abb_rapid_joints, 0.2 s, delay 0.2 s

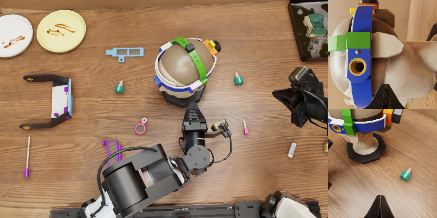R joints -27 72 59 -55 -52 -61, 295 -251 218, 57 59 -57, 71 -70 -1, 0. L joints -64 119 37 83 -63 91, 307 -38 128, 100 -1 0, 0 0 -100, 0. Camera 36 34 888, 33 1 -94, -3 -100 -3
T_ROB_R: MoveAbsJ [-27.1,72.4,59.2,-54.9,-52.2,-60.8], vmax, fine, tool0;
T_ROB_R: g_MoveTo 0.0;
T_ROB_L: MoveAbsJ [-63.7,119.4,37.4,83.0,-63.3,91.1], vmax, fine, tool0;
T_ROB_L: g_MoveTo 0.0;

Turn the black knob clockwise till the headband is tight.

T_ROB_L: MoveAbsJ [-58.7,122.6,46.0,76.9,-59.3,89.6], vmax, fine, tool0;
